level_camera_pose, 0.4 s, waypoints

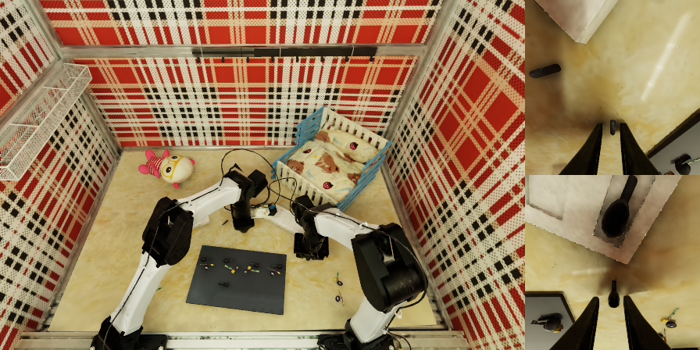R 143 863 375, -1 100 0, 99 1 -12, 31. L -71 871 487, -1 100 0, 22 0 -97, 22. Camera 885, 0 77 64, 100 0 0
R536716344499600500599501488031 L482718372499600500522500403022

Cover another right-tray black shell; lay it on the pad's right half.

R536717344500600499599500488030 L482718372498600500523500403021
